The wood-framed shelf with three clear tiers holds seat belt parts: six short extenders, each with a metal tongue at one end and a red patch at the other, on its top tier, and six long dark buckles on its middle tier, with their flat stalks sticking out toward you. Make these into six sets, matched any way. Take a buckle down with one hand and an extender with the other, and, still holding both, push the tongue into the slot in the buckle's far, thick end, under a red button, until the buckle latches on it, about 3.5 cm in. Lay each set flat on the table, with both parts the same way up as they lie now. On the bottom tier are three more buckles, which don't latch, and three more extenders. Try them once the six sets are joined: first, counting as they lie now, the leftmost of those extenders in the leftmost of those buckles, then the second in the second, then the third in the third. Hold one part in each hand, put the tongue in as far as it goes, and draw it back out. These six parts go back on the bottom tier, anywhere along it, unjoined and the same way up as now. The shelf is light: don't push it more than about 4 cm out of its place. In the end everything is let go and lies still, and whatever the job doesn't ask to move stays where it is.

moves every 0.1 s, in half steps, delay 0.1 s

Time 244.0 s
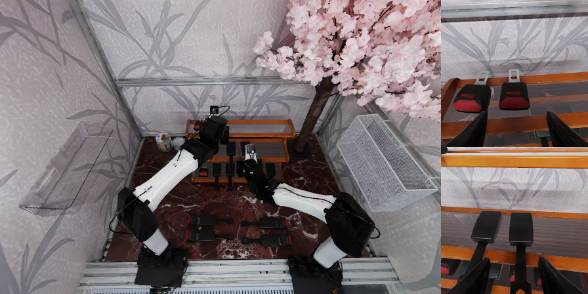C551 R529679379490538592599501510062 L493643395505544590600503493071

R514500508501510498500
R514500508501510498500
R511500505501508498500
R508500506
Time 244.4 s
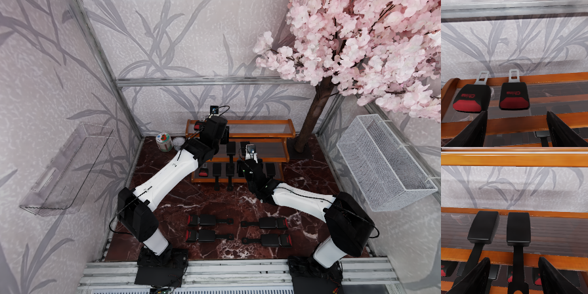C551 R530679380493538592600501507062 L493643395505544590600503493071

R503498502
hold
hold
hold
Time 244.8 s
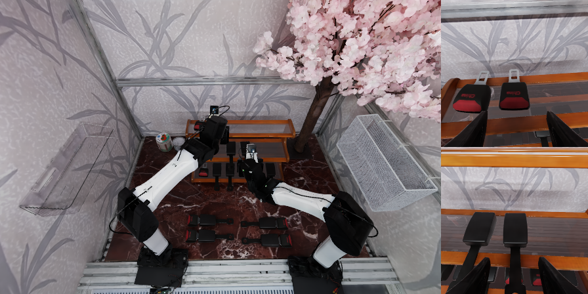C551 R531679380495538593600500505062 L493643395505544590600503493071

hold
R496502519503498502500 L505504521504502498500
R493506540506498505500 L508508540506504495500
R493518557506498505500 L509524556506504495500
R489526563505494504500 L506536564
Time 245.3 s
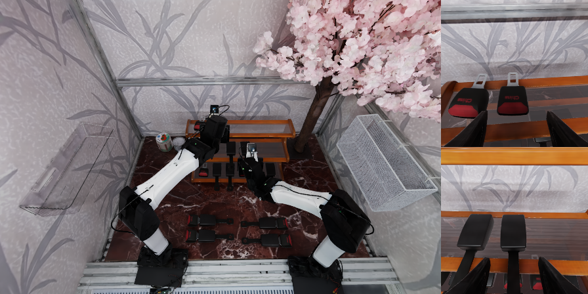C551 R532681384497537593600500503062 L493644398505542591600502493071

R489522549502494501500 L504536550499502502500
R491514536503494500500 L501534536496502505500
R492502519503494500500 L502518518
R489496509504494501500 L501504508
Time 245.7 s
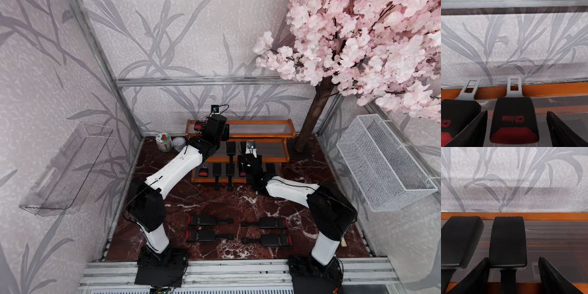C551 R533686391499538592600500501062 L493650405504543590600503494071

R486494505503494502500 L499496504
R488494503503494502500 L500496503
R488496503502494501500
R488496503502494501500
R490496503502494501500
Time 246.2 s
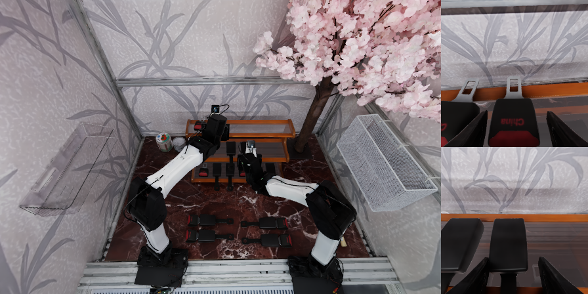C551 R532686392498538593600500502062 L493651406505543590600503493071

R492498501
R497498500
hold
hold
